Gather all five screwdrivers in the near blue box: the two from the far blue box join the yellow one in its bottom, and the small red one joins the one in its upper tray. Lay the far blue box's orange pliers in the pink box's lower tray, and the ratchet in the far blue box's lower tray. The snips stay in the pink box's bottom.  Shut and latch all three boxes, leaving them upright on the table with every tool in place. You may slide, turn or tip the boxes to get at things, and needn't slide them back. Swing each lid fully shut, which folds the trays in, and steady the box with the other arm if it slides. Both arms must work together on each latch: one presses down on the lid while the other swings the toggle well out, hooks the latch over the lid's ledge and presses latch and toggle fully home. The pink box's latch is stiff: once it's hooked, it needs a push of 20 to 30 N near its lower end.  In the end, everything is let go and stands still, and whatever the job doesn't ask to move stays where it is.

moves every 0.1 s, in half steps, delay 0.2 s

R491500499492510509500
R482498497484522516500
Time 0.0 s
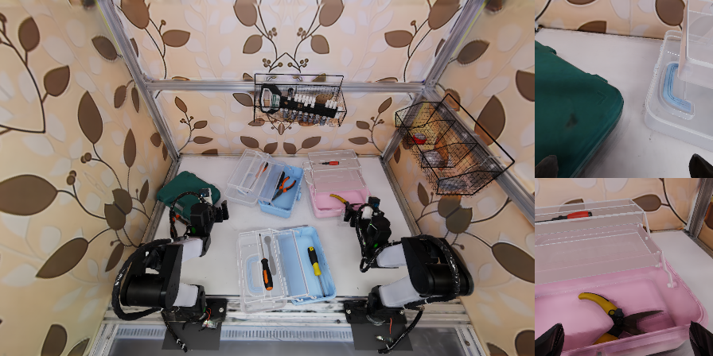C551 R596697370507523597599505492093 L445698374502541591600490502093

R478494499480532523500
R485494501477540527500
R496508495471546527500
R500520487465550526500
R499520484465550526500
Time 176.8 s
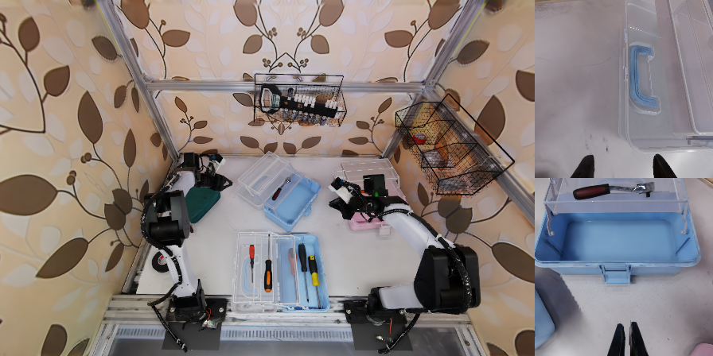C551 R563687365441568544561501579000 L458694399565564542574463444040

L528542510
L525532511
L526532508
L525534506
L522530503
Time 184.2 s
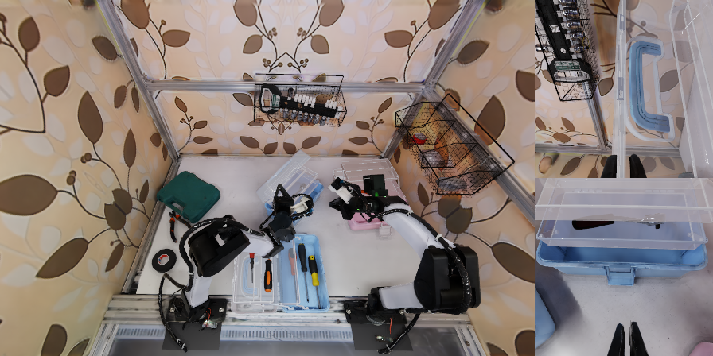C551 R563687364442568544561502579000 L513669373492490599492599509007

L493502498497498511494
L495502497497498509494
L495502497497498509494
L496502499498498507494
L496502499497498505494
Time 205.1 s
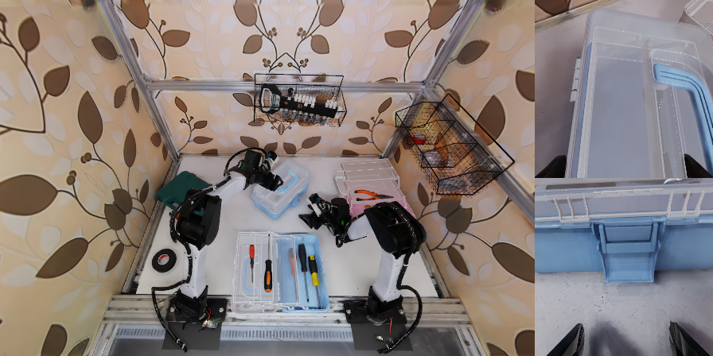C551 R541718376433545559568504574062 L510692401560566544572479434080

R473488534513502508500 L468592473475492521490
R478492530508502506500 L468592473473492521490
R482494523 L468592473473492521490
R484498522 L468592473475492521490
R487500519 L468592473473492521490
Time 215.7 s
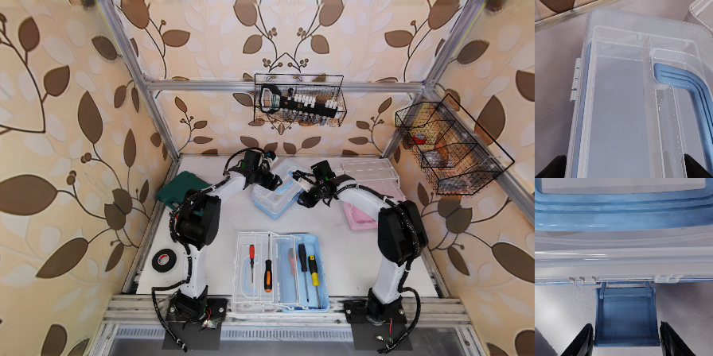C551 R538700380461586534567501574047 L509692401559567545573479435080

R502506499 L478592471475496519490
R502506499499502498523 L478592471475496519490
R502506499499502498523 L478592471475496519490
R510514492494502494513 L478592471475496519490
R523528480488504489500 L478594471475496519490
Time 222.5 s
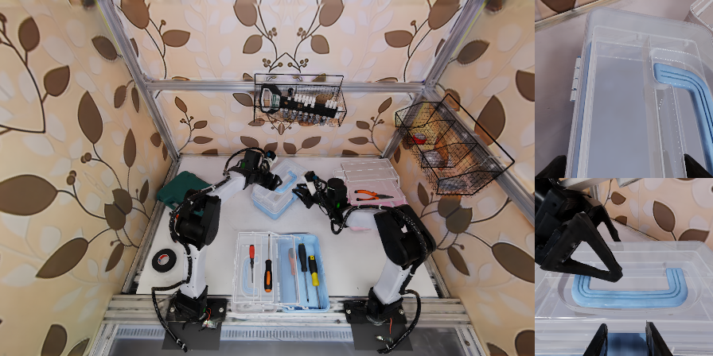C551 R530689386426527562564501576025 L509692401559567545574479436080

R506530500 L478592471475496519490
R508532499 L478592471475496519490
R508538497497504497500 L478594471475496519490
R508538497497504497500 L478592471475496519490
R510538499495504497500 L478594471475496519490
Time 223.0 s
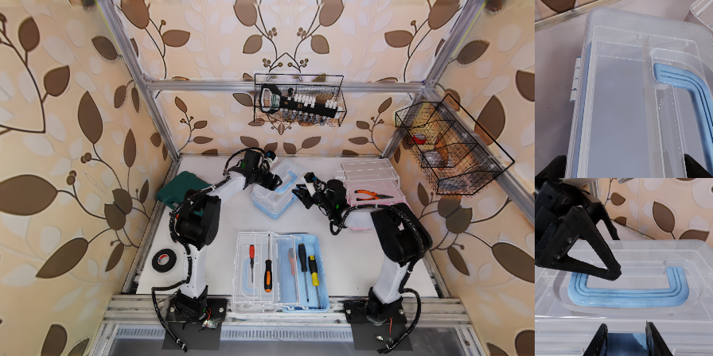C551 R530690387426525562564500577025 L509692401559567545574479436080

R509538497494504496500 L478592471475496519490
R509536497492504496500 L478594471475496519490
R509534497492504496500 L478592471475496519490
R510532499492504496500 L478592471475496519490
R510532499492504496500 L478592471475496519490
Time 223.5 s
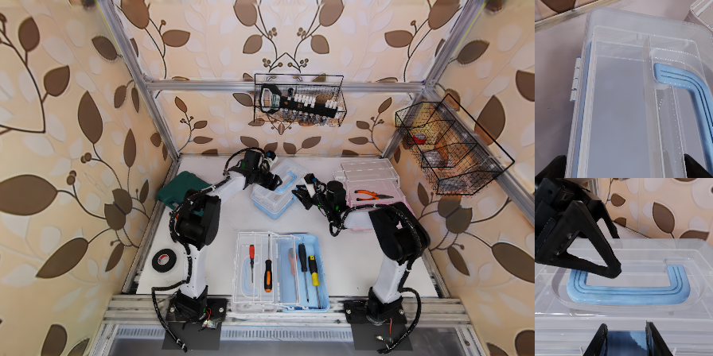C551 R530691387426524563564500577025 L509692401559567545574479436080

R508530499492504496500 L478592471475496519490
R508524497492502496500 L478592471475496519490
R506514500 L478592471475496519490
R504504501 L478592471475496519490
L478592471475496519490
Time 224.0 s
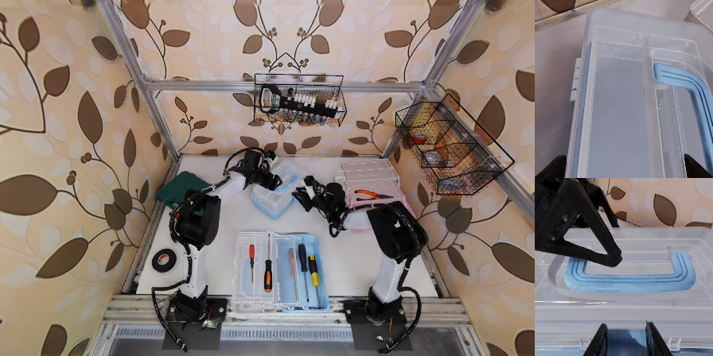C551 R530695386426527562565501576025 L509692401559567545574479436080

L478592471475496519490
L478592471475496519490
L478592471475496519490
L478592471475496519490
R499496503 L478592471475496519490
R499496503 L478592471475496519490
R499494503 L478592471475496519490
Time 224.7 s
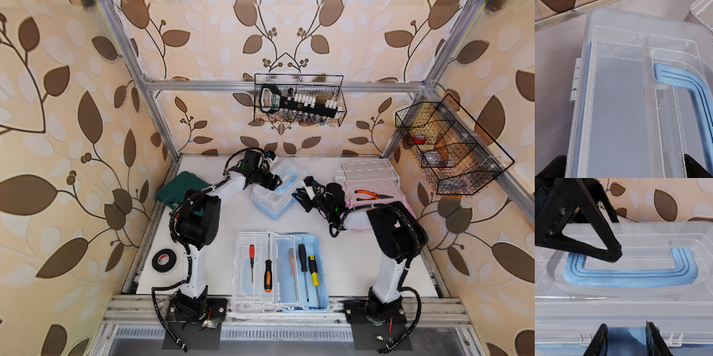C551 R530696386426528562565502576025 L509692401559567545574479436080

R499494503 L478592471475496519490
R499494503 L478594471475496519490
R499494503 L478592471475496519490
R499494503 L478592471475496519490
R499494503 L478592471475496519490
R499494503 L478592471475496519490
R499494503 L478592471475496519490
R498494501 L478592471475496519490
R511494490498500494500 L478592471475496519490
R527492479494500489500 L478592471475496519490
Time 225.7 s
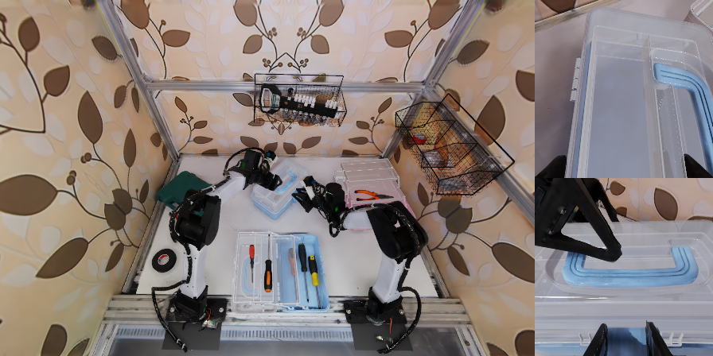C551 R530696386427528562565502576025 L509692401559567545574479436079

R532504470492500488500 L478592471475496519490
R537520467492500490500 L478592471475496519490
R529552467493500492500 L478592471475496519490
R521572468491498492500 L478592471475496519490
R504566482497496497500 L478594471475496519490
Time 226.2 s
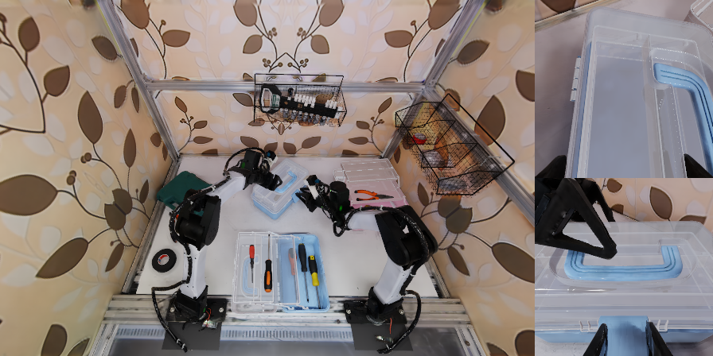C551 R535694384429532562566501575025 L509692401559567545574479436079

R494558496 L478592471475496519490
R487544504 L478594471475496519490
R481528506 L478594471475496519490
R480510511507498502500 L478592471475496519490
R478500516507498502500 L478592471475496519490
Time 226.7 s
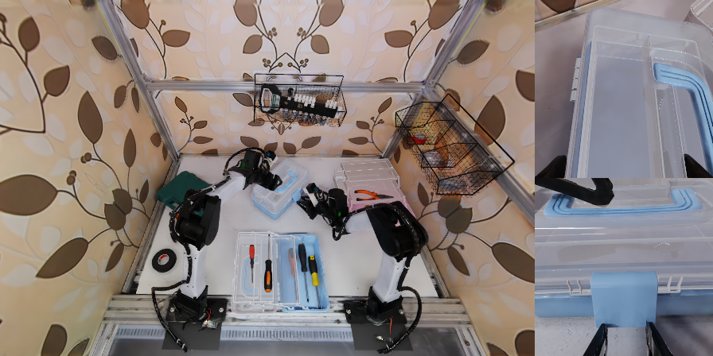C551 R536707382430538560566503575025 L509692401559567545574479436079

R476494516507498502500 L478594471475496519490
R473492515507498502500 L478594471475496519490
R473492507507496502500 L480592471475496519490
R467490502508494504500 L481594468477498518490
R470492499508494504500 L485594467477500518490
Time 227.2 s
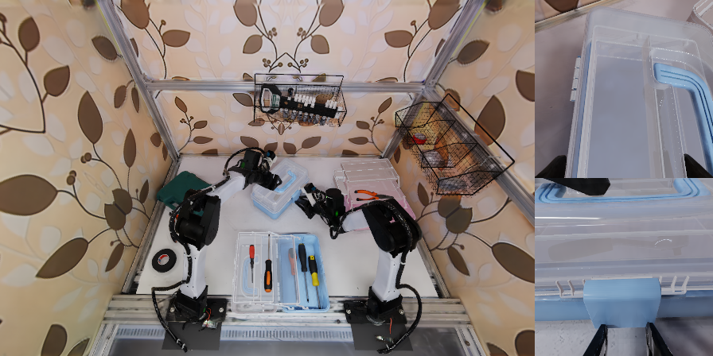C551 R534708384430538561566502575025 L508692402558568546575479437079

R472492499506494504500 L487592466476502516490
R485492492505494503500 L489594466476502516490
R497492486505496503500 L489592466476502516490
R510490478 L489592466476502516490
R520490472503496501500 L489594466476502516490
R532486462499496496520 L489594466476502516490
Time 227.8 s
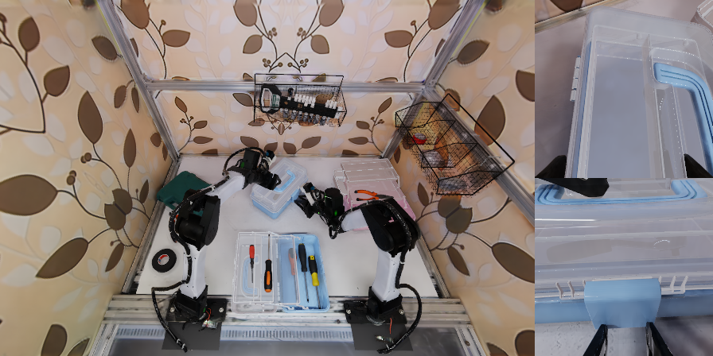C551 R534708385431538561567502574025 L508692402557568546575479438079

R535478461497496492520 L489592466476502516490
R535482459495496491511 L489592466476502516490
R522498463493494492500 L489594466476502516490
R517514463489494493518 L489594466476502516490
R515520463487494494518 L489594466476502516490
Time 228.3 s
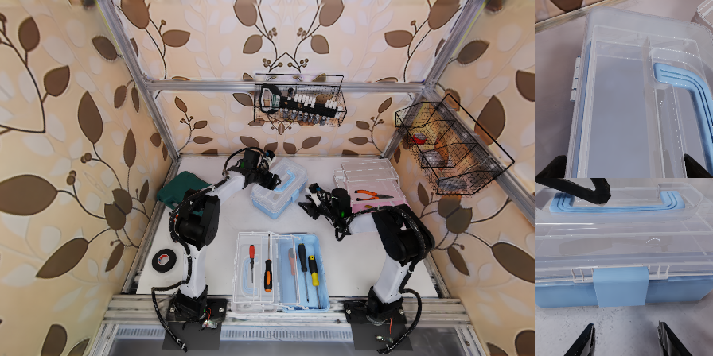C551 R539704381432539562567499574044 L508692402557568546575479438079

R517514463489494493509 L489594466476502516490
R516506465492494494500 L489594466476502516490
R515504468492494494500 L489592466476502516490
R514508466492494494500 L489592466476502516490
R514510466492496494500 L489594466476502516490
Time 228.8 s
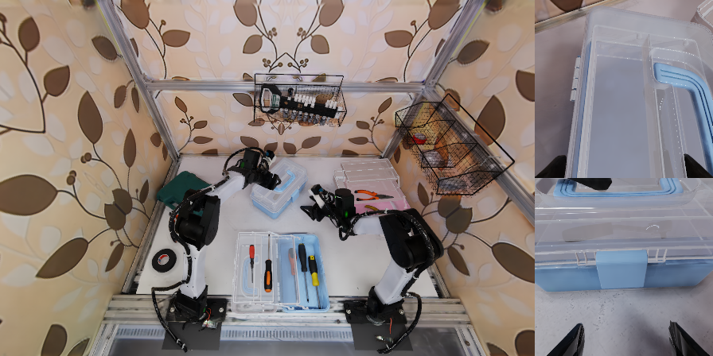C551 R543704378433544560567500574061 L508692402557568546576479438079

R509510470492496496500 L489592466476502516490
R504510475495496497500 L489594466476502516490
R504510480496496499500 L489594466476502516490
R503508482 L489592466476502516490
R503508482 L489594466476502516490
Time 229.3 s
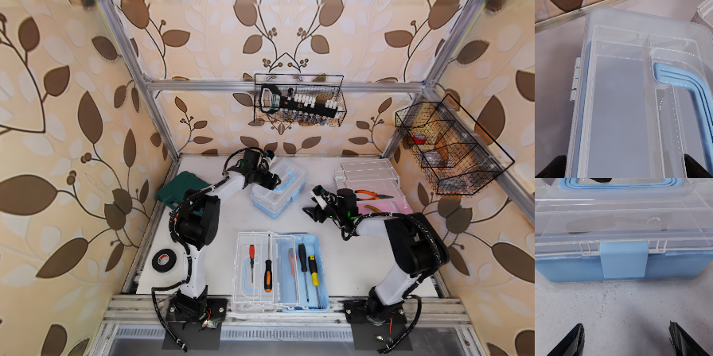C551 R544704376434548558567500575061 L508692402557568546576479438079

R501506483 L489592466476502516490
R499504485 L489594466476502516490
R499500492 L489594466476502516490
R499498496 L489592466476502516490
L489592466476502516490
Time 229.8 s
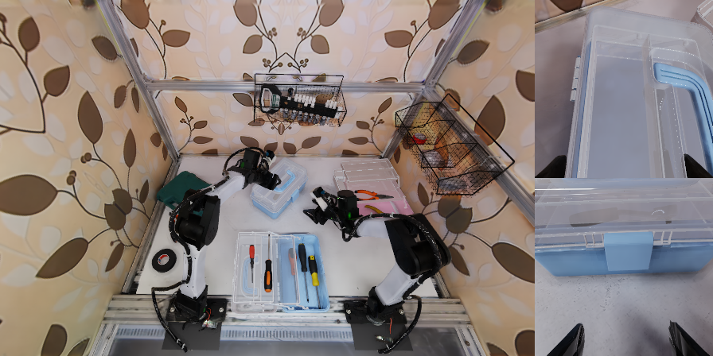C551 R545705374434549557566501575061 L508692402557568546576479438079

L489592466476502516490
L489594466476502516490
R486504515504498505486 L489594466476502516490
R472508530508498510486 L489592466476502516490
R459512543513498515478 L489592466476502516490
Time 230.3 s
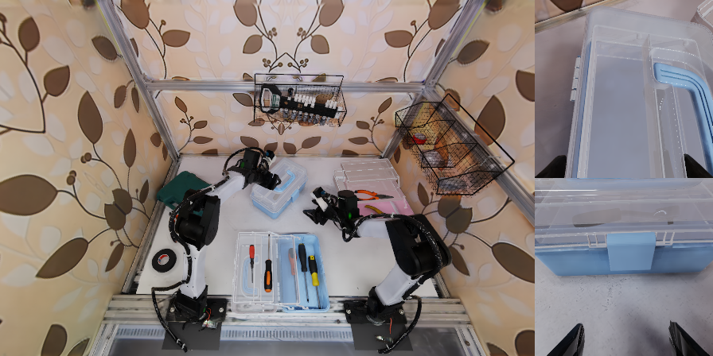C551 R545705373433548557565501576058 L508692402557568546576479438079

R455508555514498516485 L489594466476502516490
R450492559518498517483 L489594466476502516490
R448480559521498518490 L489594466476502516490
R456480551516500516495 L496590461478506516490
R460488538510500511500 L503584459477508514490
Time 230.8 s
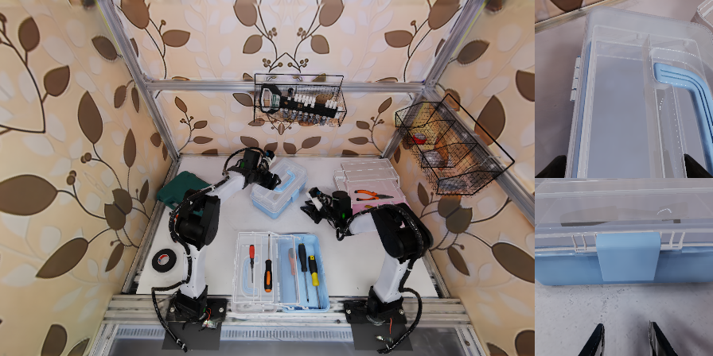C551 R540710379430543557564502577027 L508692402557568546576479438079

R468490532507502508500 L511582456478512511490
R471492528504502505500 L518578452478516509490
R477498527 L524574450479518507490
R479502526 L527570449480520504490
R478506518501502502500 L535566446480524504490
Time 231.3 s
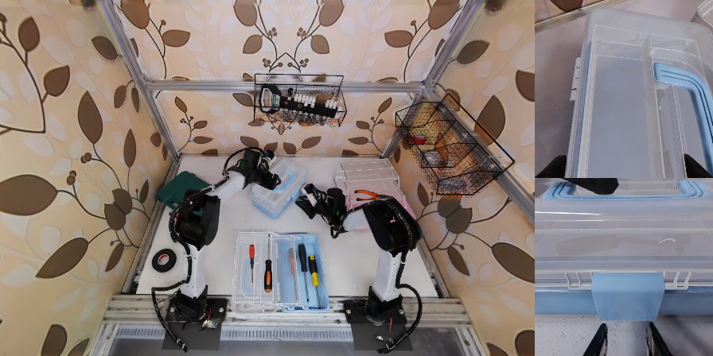C551 R534708384427536558563501578025 L508692402557568546576479438079

R478508509499500503500 L542562442482528502490
R473506507499498503500 L549560439483530499490
R468506504499496504500 L557556437482534497490
R464504499499494504500 L555556438482534497490
R459504497499492504500 L555556438482532497490
R454502494499488504500 L555556438482532497490
R451502491500486506500 L555556438482532497490
R445500487500484506500 L555556438482532497490
R440498484500482506500 L555556438482532497490
R435498482501480508500 L555556438482532497490
R432496478501478508500 L555556438482532497490
R427494476501476508500 L555556438482532497490
R424492473501474510500 L555556438482532497490
R427492476501476510500 L557556437482534497490
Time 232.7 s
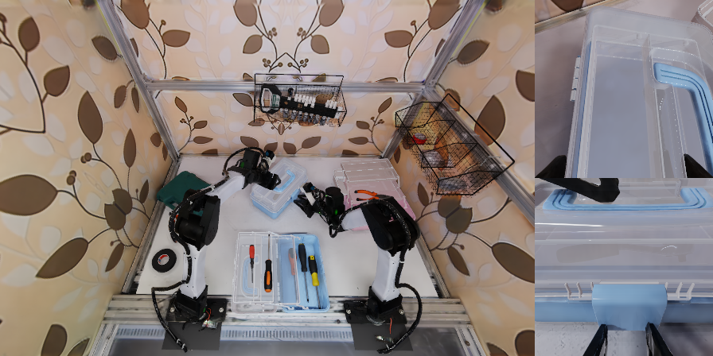C551 R533708385427536558562501578025 L507692402557568547576479438079

R427490476503474509500 L559556436482534497490
R426488474503472509500 L561556436482534497490
R429486475503474509500 L561556436482534497490
R429486477503474509500 L563556435482534497490
R431486476503474509500 L563556435482534497490
